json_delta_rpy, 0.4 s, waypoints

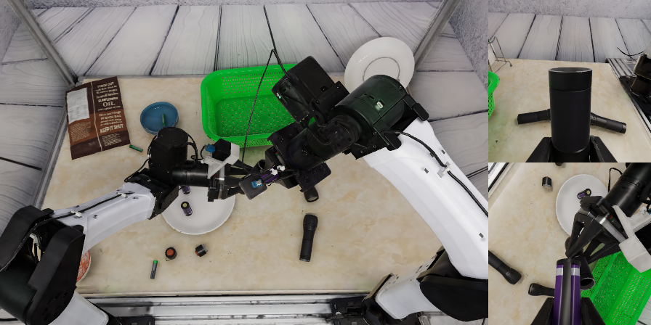R 233 -79 298, 16 39 -91, 82 46 34, 21. L 281 -37 185, -9 -98 -17, -99 8 6, 28. Camera -24 -5 800, 49 -3 -87, -8 -100 -1

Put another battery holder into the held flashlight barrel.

{"right": {"position": {"x": 48.6, "y": -18.2, "z": -3.0}, "rotation": {"roll": -18.0, "pitch": -14.4, "yaw": 18.4}, "grip": 0.00}, "left": {"position": {"x": 0.3, "y": -0.5, "z": 1.5}, "rotation": {"roll": 0.0, "pitch": 0.1, "yaw": 0.0}, "grip": 0.00}}
